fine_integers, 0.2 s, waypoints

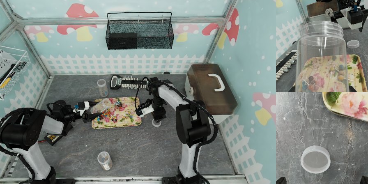R 339 -189 81, -2 6 -100, 95 30 0, 82. L 348 118 140, 32 -95 -5, -92 -30 -27, 55. Camera -123 -80 864, 63 -2 -78, -2 -100 1
33914,-18858,8084,-18269,-24908,-510,8180,34814,11763,13983,13865,-13074,15967,5527

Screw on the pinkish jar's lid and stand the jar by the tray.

33299,-20512,7111,-17967,-25705,59,8192,34799,11764,14012,13863,-13073,15966,1470
